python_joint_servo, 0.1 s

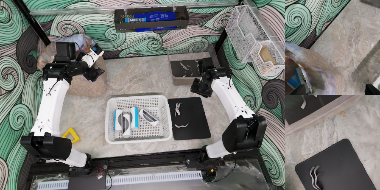R joints 3 89 78 -65 5 32, 326 -302 170, 25 -7 -96, -49 -87 -6, 43. L joints -5 93 102 -55 18 40, 419 211 325, 63 -38 -68, -70 -66 -28, 78. Camera -88 15 919, 49 -2 -87, -7 -100 -2
right.servo_j([0.047, 1.560, 1.356, -1.128, 0.082, 0.556])
right.gripper.move(0.043)
left.servo_j([-0.092, 1.615, 1.778, -0.961, 0.321, 0.705])
left.gripper.move(0.078)

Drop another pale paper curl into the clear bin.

right.servo_j([0.130, 1.431, 1.117, -1.151, 0.043, 0.809])
right.gripper.move(0.042)
left.servo_j([-0.264, 1.621, 1.757, -1.141, 0.322, 1.002])
